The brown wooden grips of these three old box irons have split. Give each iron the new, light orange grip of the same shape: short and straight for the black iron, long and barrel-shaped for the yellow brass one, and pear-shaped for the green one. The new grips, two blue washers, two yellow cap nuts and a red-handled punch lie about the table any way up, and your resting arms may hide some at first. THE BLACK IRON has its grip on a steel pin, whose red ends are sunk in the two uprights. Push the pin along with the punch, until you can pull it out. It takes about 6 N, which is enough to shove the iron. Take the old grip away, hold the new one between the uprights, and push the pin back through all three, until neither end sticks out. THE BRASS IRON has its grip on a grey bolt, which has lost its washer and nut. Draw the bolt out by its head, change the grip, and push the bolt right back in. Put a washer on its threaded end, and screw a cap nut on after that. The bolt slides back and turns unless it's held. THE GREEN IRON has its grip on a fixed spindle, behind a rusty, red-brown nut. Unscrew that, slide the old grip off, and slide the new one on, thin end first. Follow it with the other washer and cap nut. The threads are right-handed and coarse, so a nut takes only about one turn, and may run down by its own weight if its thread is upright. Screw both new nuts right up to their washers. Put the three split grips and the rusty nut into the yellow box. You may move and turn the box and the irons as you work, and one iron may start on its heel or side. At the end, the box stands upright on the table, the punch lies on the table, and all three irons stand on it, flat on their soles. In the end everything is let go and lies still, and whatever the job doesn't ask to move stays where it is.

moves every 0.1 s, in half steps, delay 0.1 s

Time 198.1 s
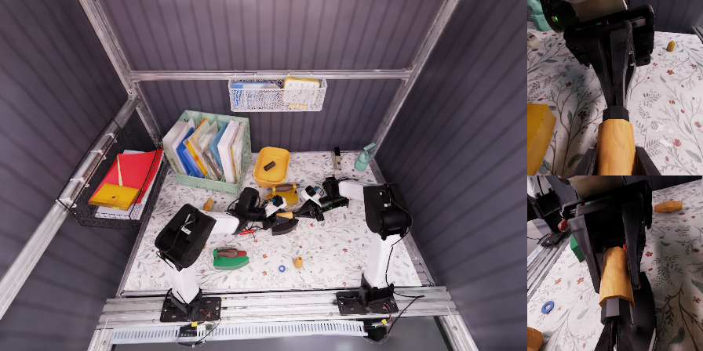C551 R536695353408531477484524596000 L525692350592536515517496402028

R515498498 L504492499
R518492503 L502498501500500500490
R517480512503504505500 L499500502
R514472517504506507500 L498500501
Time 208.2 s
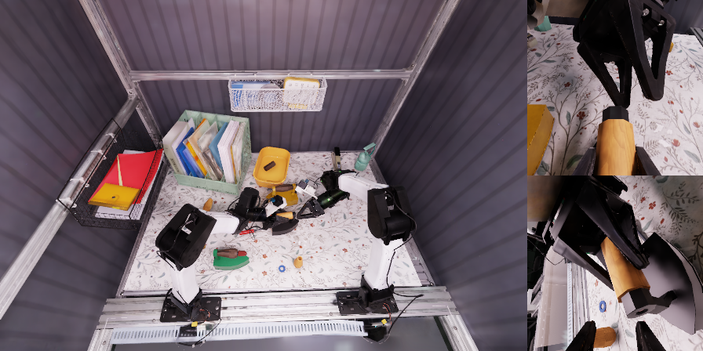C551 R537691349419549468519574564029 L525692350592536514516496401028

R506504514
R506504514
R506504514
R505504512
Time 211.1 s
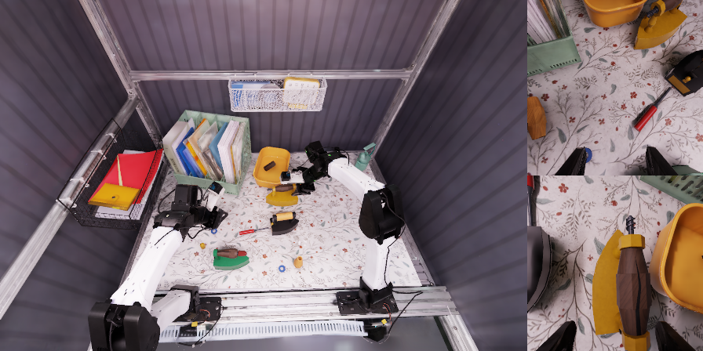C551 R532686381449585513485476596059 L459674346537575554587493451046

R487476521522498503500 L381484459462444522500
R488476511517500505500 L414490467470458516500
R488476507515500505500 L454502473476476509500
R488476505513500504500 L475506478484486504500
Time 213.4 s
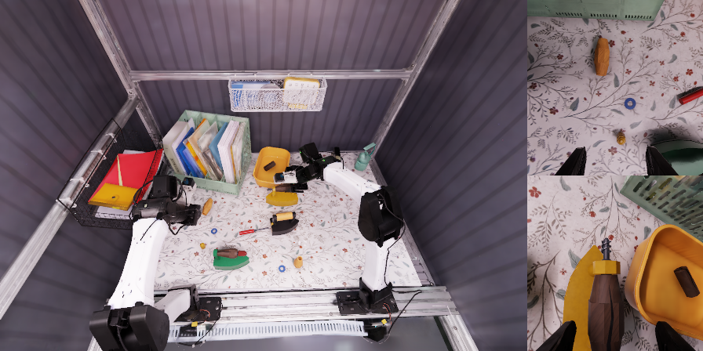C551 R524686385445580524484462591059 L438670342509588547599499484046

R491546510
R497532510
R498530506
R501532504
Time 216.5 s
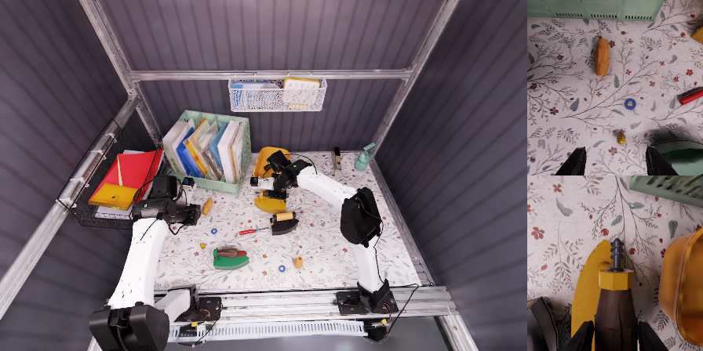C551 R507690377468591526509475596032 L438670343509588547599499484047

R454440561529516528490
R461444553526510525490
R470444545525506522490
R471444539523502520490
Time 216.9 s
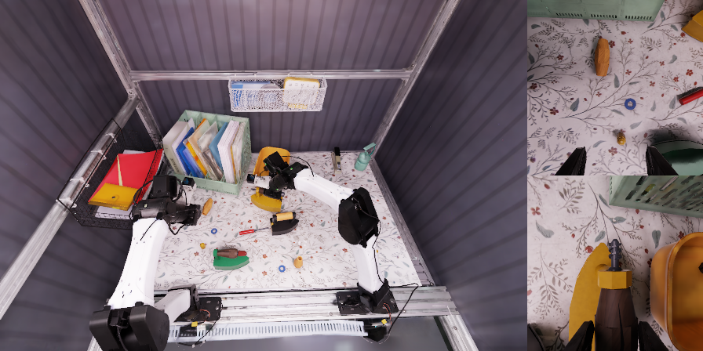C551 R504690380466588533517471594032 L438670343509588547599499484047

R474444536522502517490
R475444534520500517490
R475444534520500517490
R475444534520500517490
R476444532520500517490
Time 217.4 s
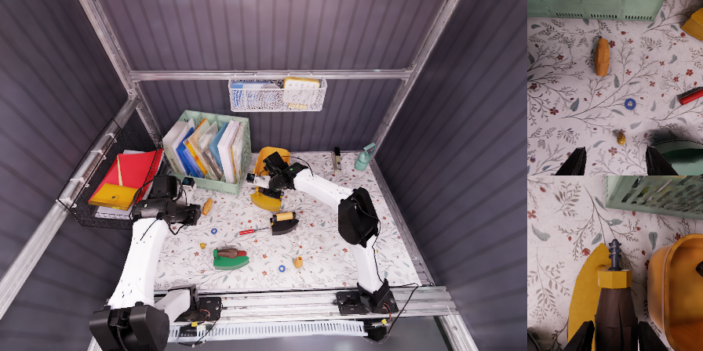C551 R504690381466587534518470594032 L438670343509588547599499484047

R478446531518500516490
R479446527518500516490
R480448523516500515490
R482450519515498513490
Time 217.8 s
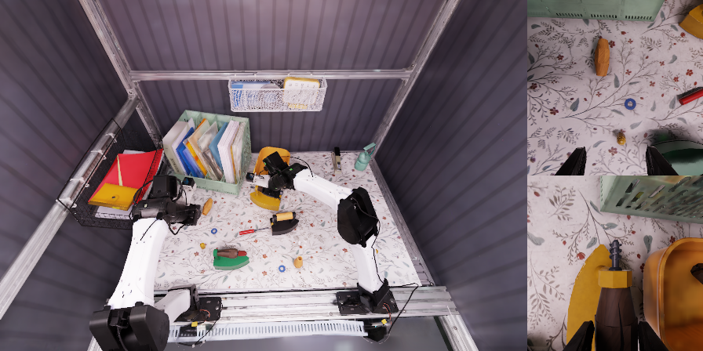C551 R503690383465586537519468593032 L438670343509588547599499484047

R485452516513498512490
R489456509510498509490
R492458506508498509490
R493462502506498508490
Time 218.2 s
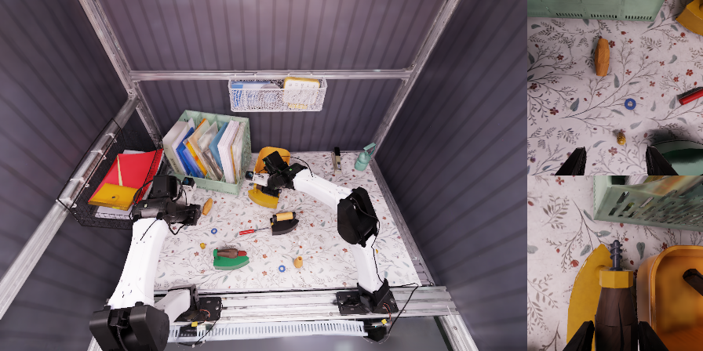C551 R502689384463584539520466592032 L438670343509588547599499484047

R495462503506500506490
R495464503505500506490
R497464503505500506490
R499464504505500506490
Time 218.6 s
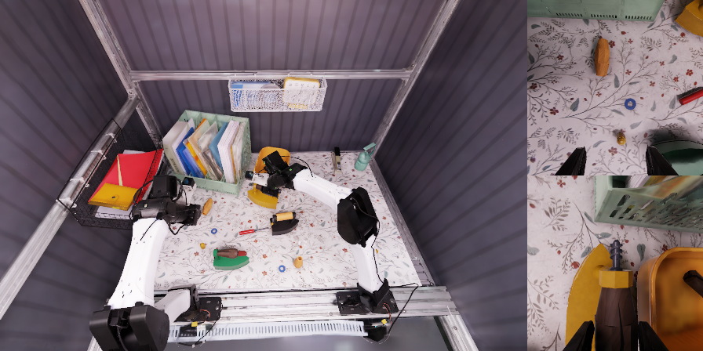C551 R501688384462584539520466592032 L438670343509588547599499484047

R498466501505500504490
R500472500
R500476500
R502482501
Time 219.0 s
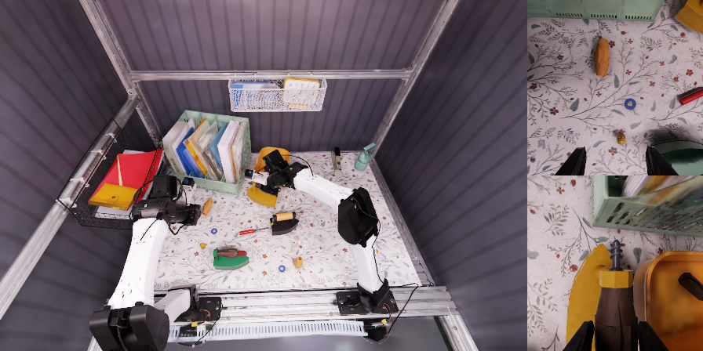C551 R501686385460582540520465592032 L438670343509588547599499484047

R502492501
R504500499
R505508497
R503510497
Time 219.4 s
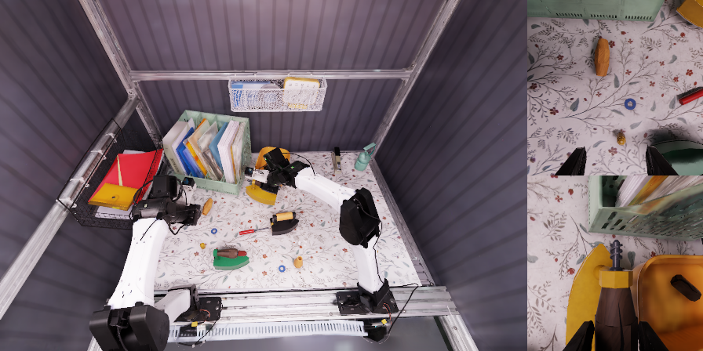C551 R501683385459581542521464591032 L438670343509588547599499484047

R503510497
R502508499
R502506501
R501506502
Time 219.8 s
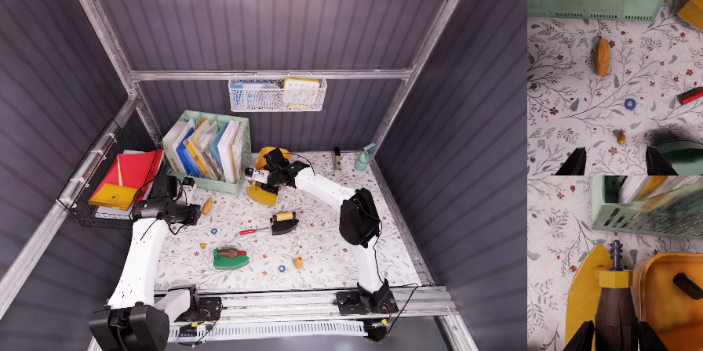C551 R501683385460582541520464591032 L438670343509588547599499484047

R501506502
R502506501
R500506500
R500506500
R499510504502500501490
R496514507503500503490
R496528507
R494540505
R498546501
R498544499
R498538499
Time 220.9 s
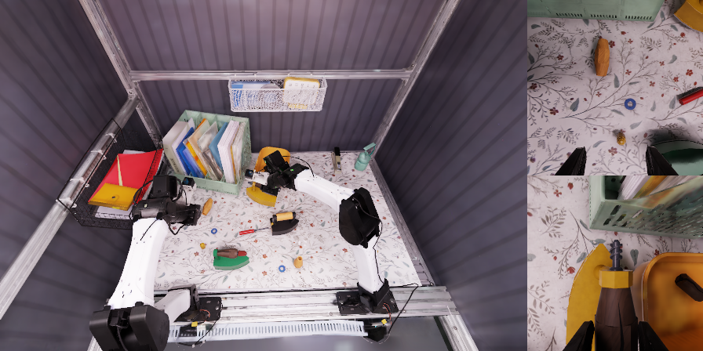C551 R501687385459581542521464591032 L438670343509588547599499484047

R496536501500500500490
R496534501
R498540499
R501546496496500499490
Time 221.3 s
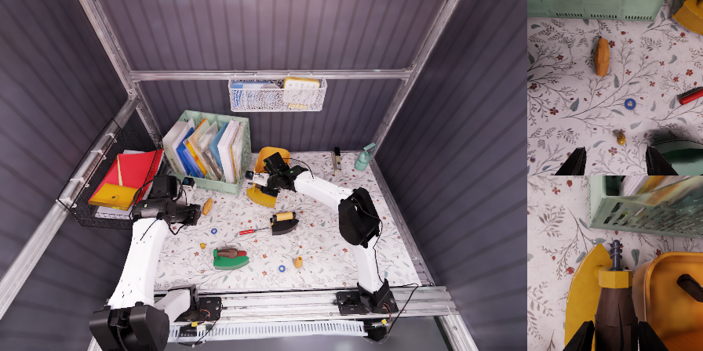C551 R501688385459581543521463590032 L438670343509588547599499484047

R504546495495498496490
R503546490493498496490
R503546490493498496490
R503546490493498496490
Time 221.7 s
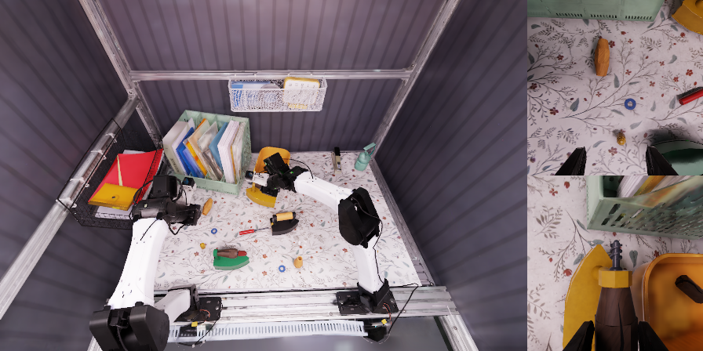C551 R501688386459580544522462590032 L438670343509588547599499484047

R503546490493498496490
R503546490493498496490
R503544489491498495490
R505542489491500495490
R508540488490500493490
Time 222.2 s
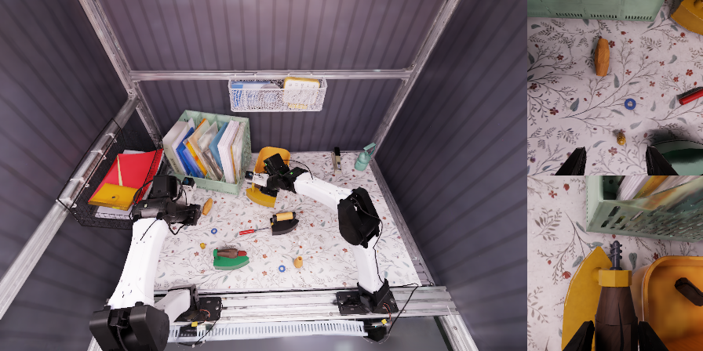C551 R500689386457579545521461590032 L438670343509588547599499484047

R508540488490500493490
R510538486490500493490
R510538488490500493490
R510536488490500493490
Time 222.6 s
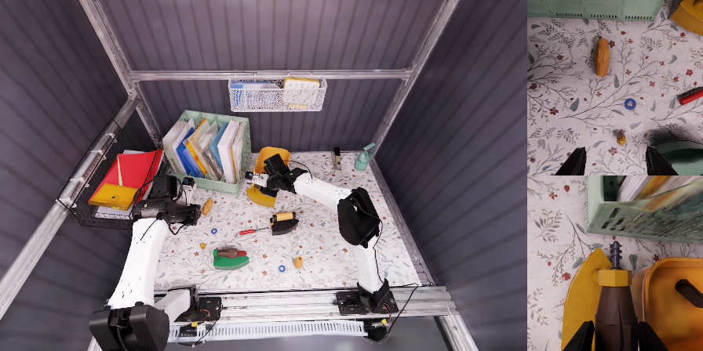C551 R500689386457578545521461589032 L438670343509588547599499484047

R510534488490500493490
R510532488490500493490
R510532488490500493490
R510532488492502493490
R510530488492502493490
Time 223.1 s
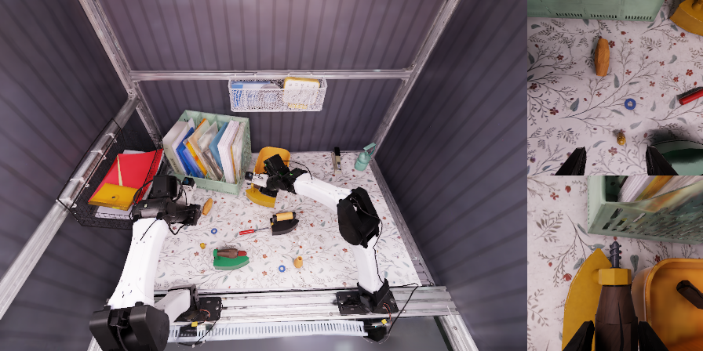C551 R499689386456578544521461590032 L438670343509588547599499484047

R512530489492502491490
R512528489492502491490
R514526488492502491490
R514524490492502491490
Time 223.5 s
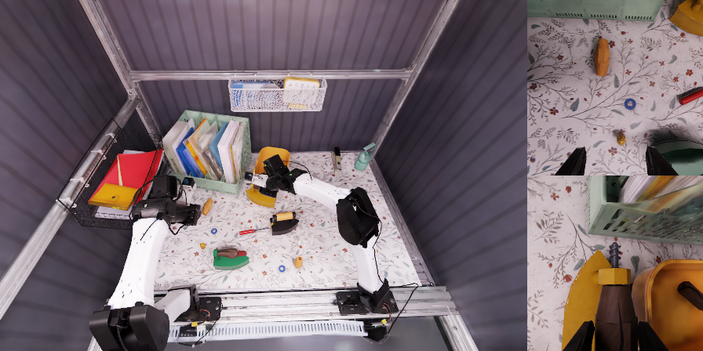C551 R499690386456578544521461590032 L438670343509588547599499484047

R514524490492502491490
R512524489492502493490
R512524489492502493490
R512524489492500493490
R512524489492500493490
R509520490494500494490
R509520490494500494490
R509520490494500494490
R509520490494500494490
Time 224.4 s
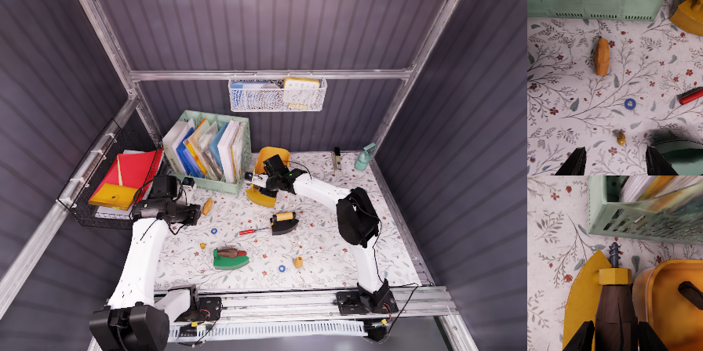C551 R499690386456578544521461590032 L438670343509588547599499484047

R509520490494500494490
R509518490494500494490
R509518492494500494490
R509518492494500494490
R509516492495500496490
R509516492495500496490
R509518492495500496490
R509518492495500496490
R509516492495500496490
R507516492495500496490
R507516492495500496490
R507516492495500496522
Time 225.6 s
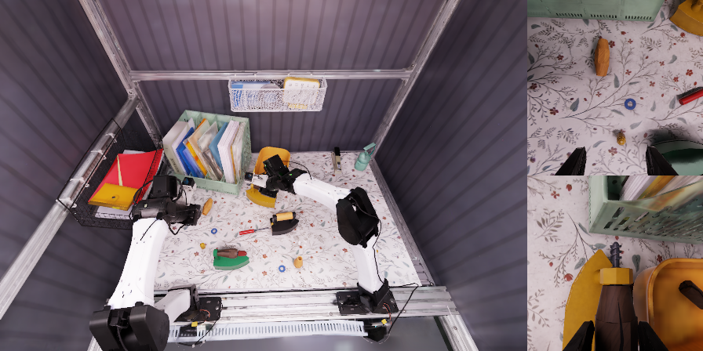C551 R499690386457579544521461590032 L438670343509588547599499484047

R507516492495500496522
R503510497497500497515
R483474509506498508500
R472458510510496514500
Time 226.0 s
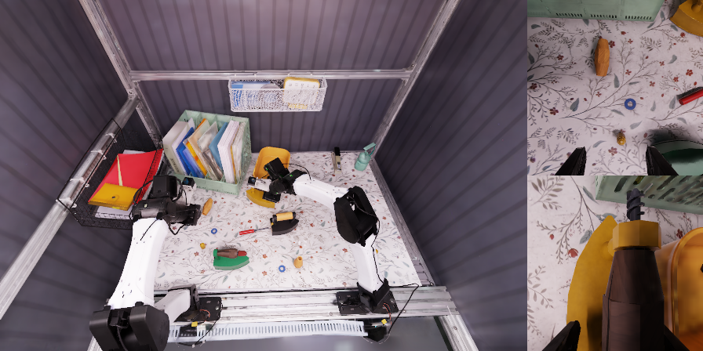C551 R505698384465585539521467592053 L438670343509588547599499484047

R465450512514494517500
R465450512514494517500
R467452511512494514500
R474444503510494514500 L511502512500490494512
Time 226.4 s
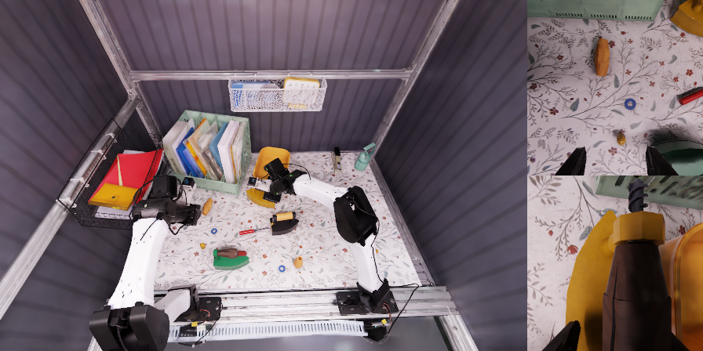C551 R505699384466586538521467592053 L438670343509588547599499484047

R483436495510494514500 L520502523500478487512
R486396483511490526493 L550510549497460474506
R489360474512488541493 L573516570496444465500
R511340472518482572495 L601522594495424455500
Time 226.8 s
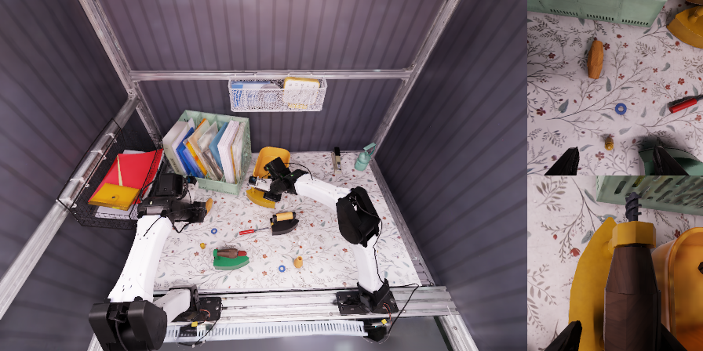C551 R505694383462584539521467592049 L443672346512588545599491493058

R529340482521476596500 L615520608495408448500
R557384505527476602500 L625518618494392444500
R572416532536478603500 L626518622492382443500
R561464533540476588500 L626520622493376441500
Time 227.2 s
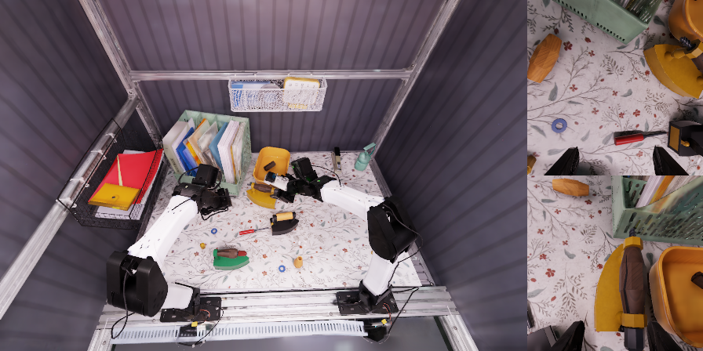C551 R515683375431564534525477594047 L462678360516589542591469529058

R548488527542474574500 L625524620493372441500
R532494533542478555500 L616524606493382448500
R526508533534482540500 L606522597494392452500
R517494528530490526500 L577516576498416466500
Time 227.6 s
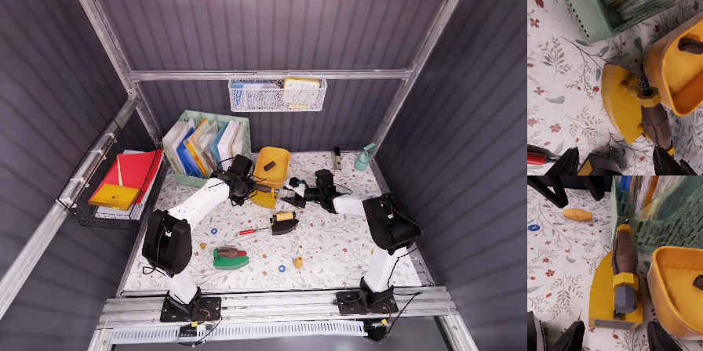C551 R525692377412537530524481595047 L483685377516588545552454572058

R513482525526496516500 L554512556499436475500
R510472522524500511500 L524508532500458487500
R510474522519502508500 L509504519501474496500
R513482521515504505500 L500504508501484502500
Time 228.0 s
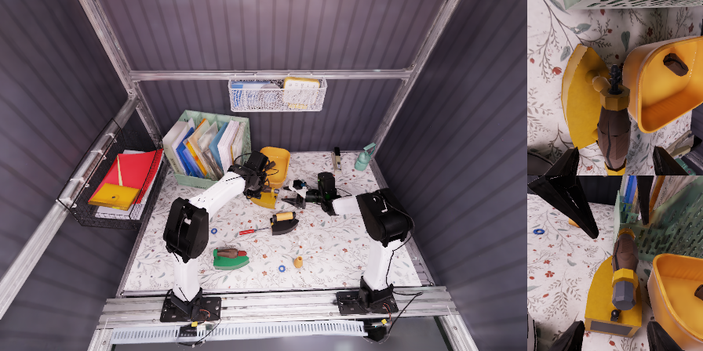C551 R525693377408529527521478595047 L492687384515586548523450583058

R514488521513506504500 L498506506501490504500
R516488524513506504500 L499508504500494506500
R516490524511506503500 L499508504500496506500
R513492521510506501500 L499508504500496506500
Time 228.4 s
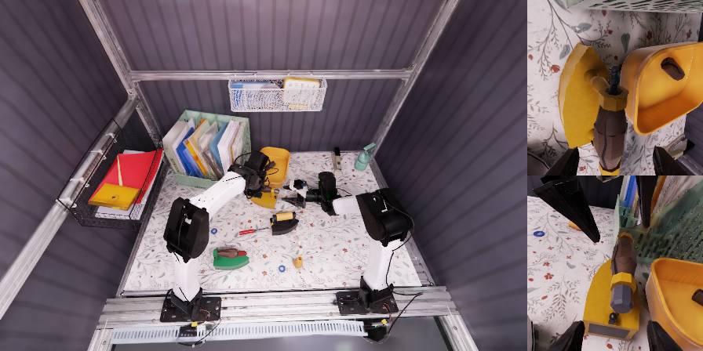C551 R525692378408527527521476595047 L492686385515586549518449584058

R507490512508504500500 L499508502500498506500
R501490509506502500500 L498506499
R500494506 L496504499
R501496504
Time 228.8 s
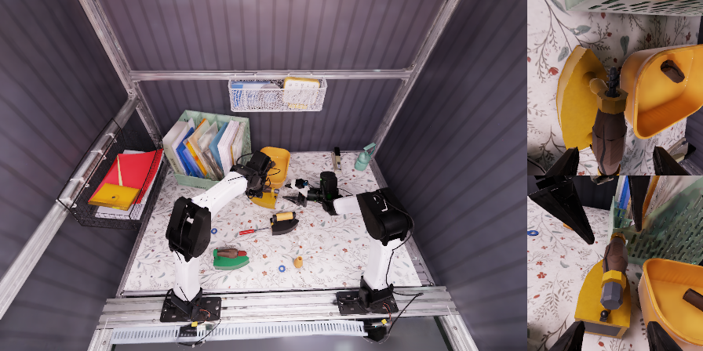C551 R526692379408525529522473594047 L492687385512586549519449584058

R501498504
R501498504
R501498504
R501498504
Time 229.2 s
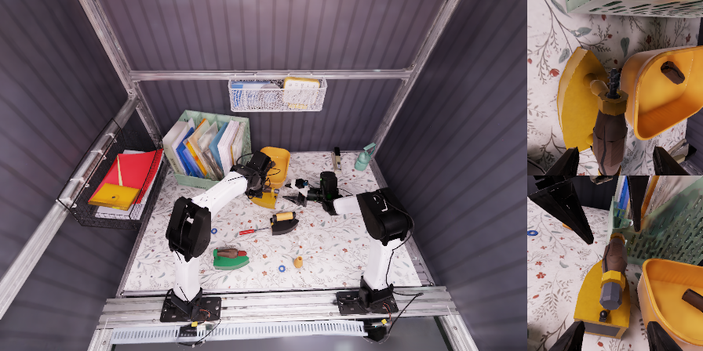C551 R526691380408525530523473594047 L492687385511586549519449584058

R501498502
hold
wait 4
R489496507501506502500 L504508507501504498500
R478496510501512502500 L508514515502508499500
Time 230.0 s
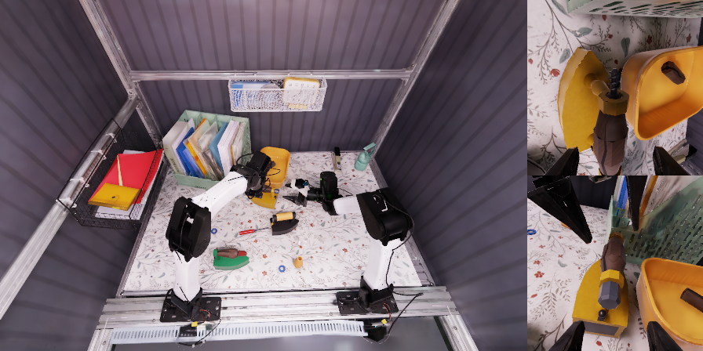C551 R527692380408526530523472593047 L492687385511586549519450584058

R466500508501510502500 L511526518502510499500
R460506500499506502500 L511532518501508498500
R461512497 L507530517501506498500
R470514497 L504526514
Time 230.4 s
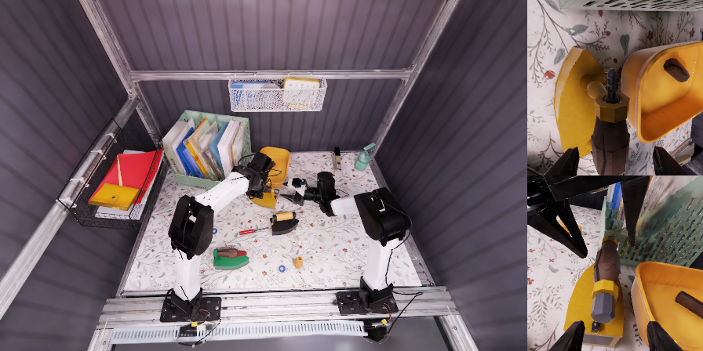C551 R523691381410525535527471592047 L493690386512586549523450583058

R475510501 L503522511
R477506501 L503522511
R474506503 L501526509499502498500
R472506502 L501530509
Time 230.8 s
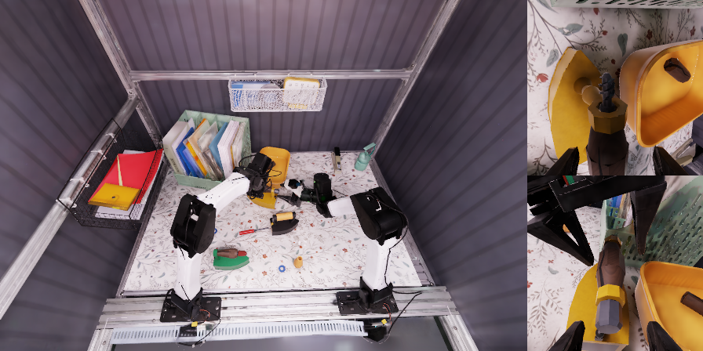C551 R521692381410526536528472592047 L494692388513586550523449583058

R475506501 L500528506
R479504500 L501522504
R485504500 L499516502
R487502500 L499512502
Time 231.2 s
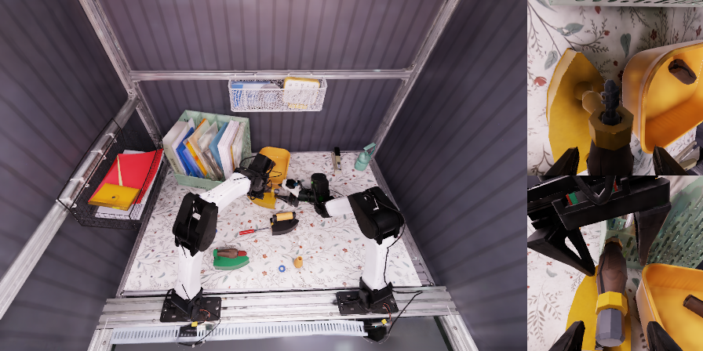C551 R519693381410526536528472592047 L494695389513586549524450583058

R488502498 L498514501
R489502497 L498514499
R489504497 L498512499
R489504497 L498512499
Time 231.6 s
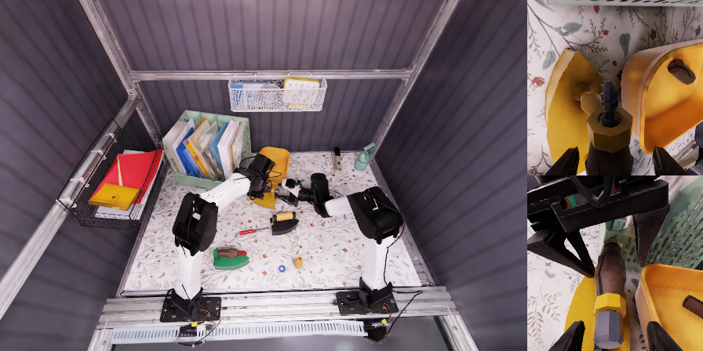C551 R518693382410525536528472592047 L494695389513586549523449583058

R492502498 L500506500
L502504501
hold
hold
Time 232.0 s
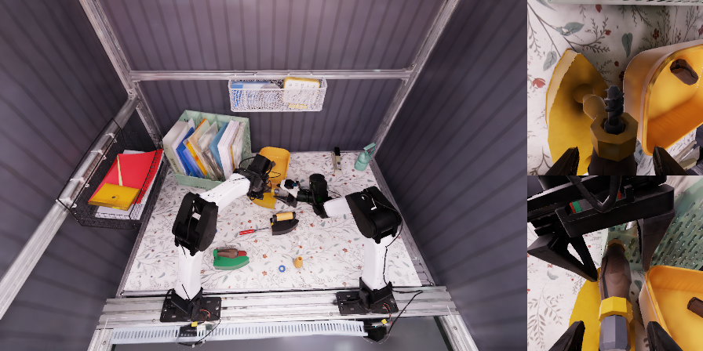C551 R517693381410525535528472592047 L494696389514586549523449583058

hold
hold
hold
R500500500500500500463 L500500500498500499465
R502500501500500500463 L500500500498500499465
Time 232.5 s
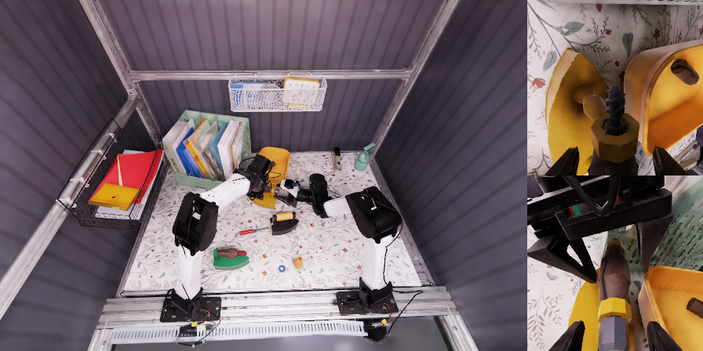C551 R517693381410525535528472592038 L494696389514586548523450583050

R500500500500500500481 L500500500498500499482
R502500501500500500489 L500498500498500499490
R500500500500500500489 L500498500498500499490
R500500500500500500489 L500498500500500500490
hold
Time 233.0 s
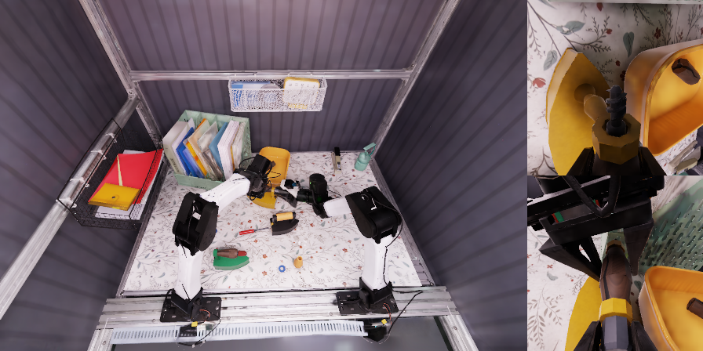C551 R517693381410525535528472592021 L494697389514586548523450583034

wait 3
R509500499
R518498497500498500490
R536500490
R552500480
R569500473
R578500469
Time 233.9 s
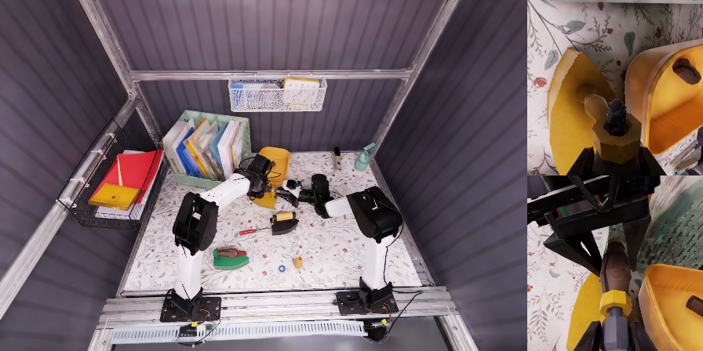C551 R520694380409524534527472592021 L494697389514587548523450584034

R578500469
R576500469
R574500470
R569500471
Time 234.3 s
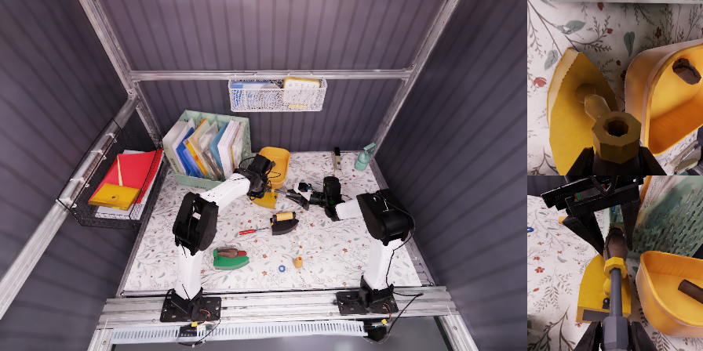C551 R531694377409524534527472592021 L494697389515587548523450583034

R554500475
R544500478
R539498481
R537498482
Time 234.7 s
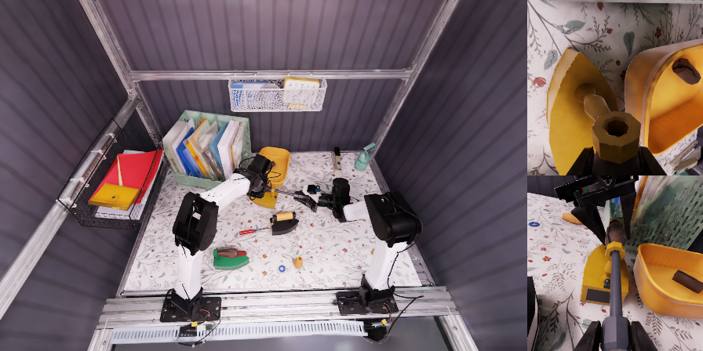C551 R538694375409524534527472592021 L494697389515587548523450583034

R533498481
R531498482
R529498482
R528498483
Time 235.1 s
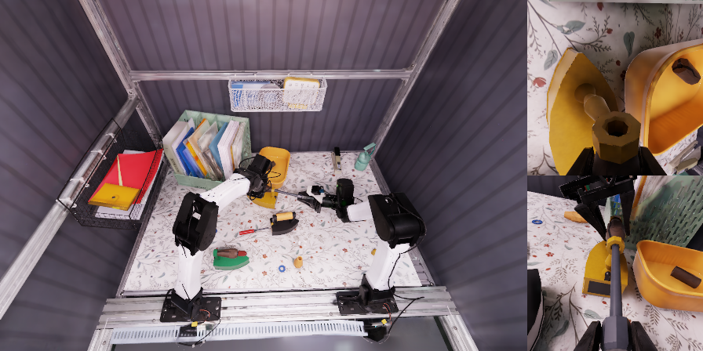C551 R542694374409524534527472592021 L494696389514587548523450583034

R528498483497502497490
R523498486
R519498487
R516498488
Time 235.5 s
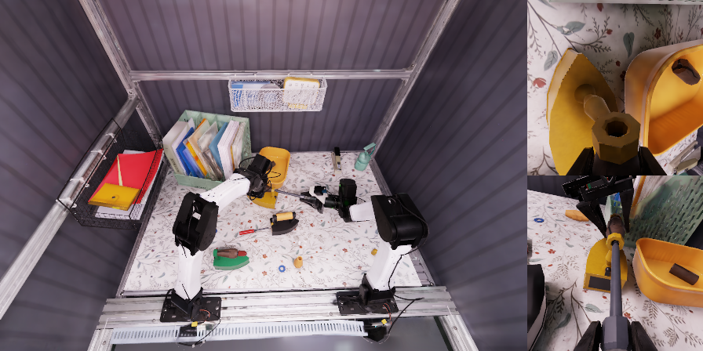C551 R544694374409524534527472592021 L494696389514587548523450583034

R514498488
R514498488
R514498490
R509498490
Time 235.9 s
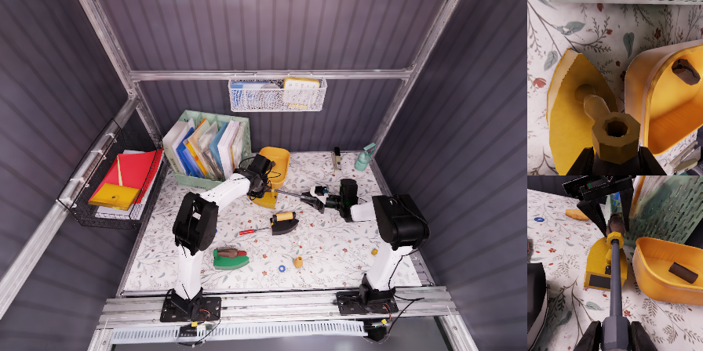C551 R545694373409525534527472592021 L494696389514587548523450583034

R504500493
R501500496
hold
hold
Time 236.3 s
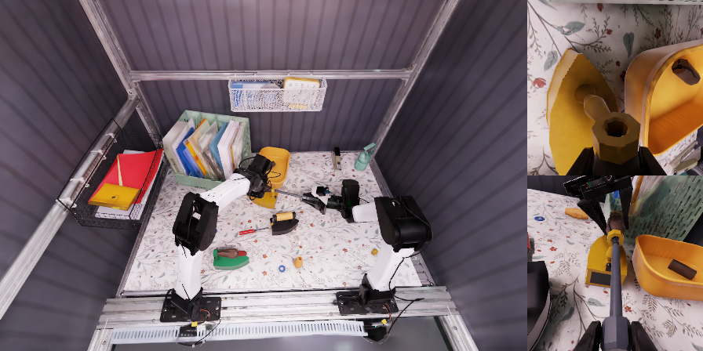C551 R547693373410525535528473592021 L494697389514587548523450583034

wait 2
L499498498498500501490
L497496495
L497486489
L499478483
L496468478
L493458475
L489440467500502500490
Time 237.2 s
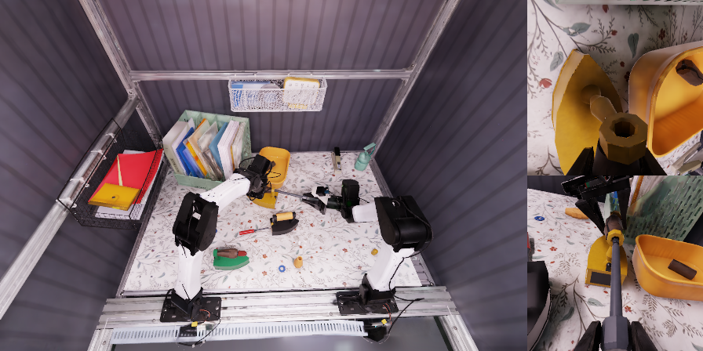C551 R547693373410526535528473592021 L493697388513588546524452584034

L488426463
L515398465516524503490
L542378471530544503490
L580368493553570510490
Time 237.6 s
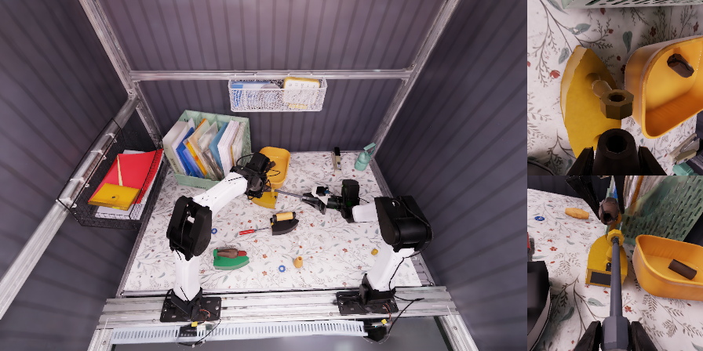C551 R547693373410526535528473592021 L494688385515586548528449581034

L603366513571588513490
L596400550582594525490
L577430576588594535490
L555464594587590550490
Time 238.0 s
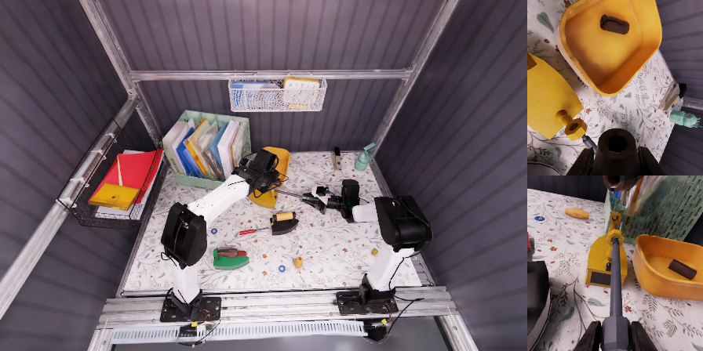C551 R547693373410526535528473592021 L508672387531571563560434545034

L541488606586586562490
L520514619580582574490
L510516626576580582490
L496510637564566570490
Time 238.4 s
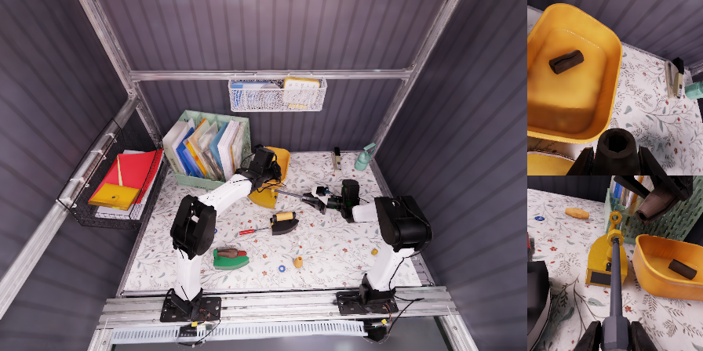C551 R547693373410526535528473592021 L512676402539561570587451494034

L487512638553552558490
L490538601532536539490
L500566563513524525490
L509582524500518515490
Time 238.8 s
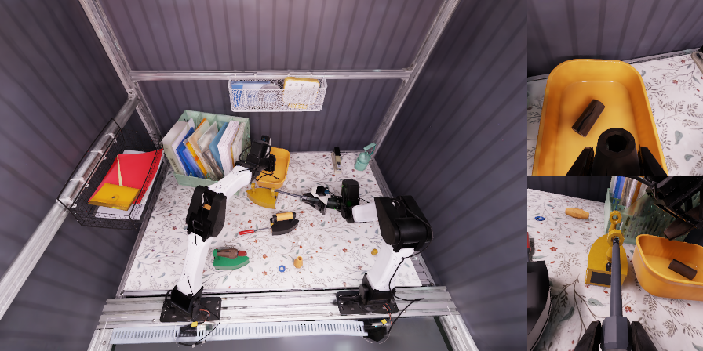C551 R547693373410526535528473592021 L509684422537558573593482468034

L515578511496512507490
L519556506495510503490
L517540505498508499490
L517514507501506496490
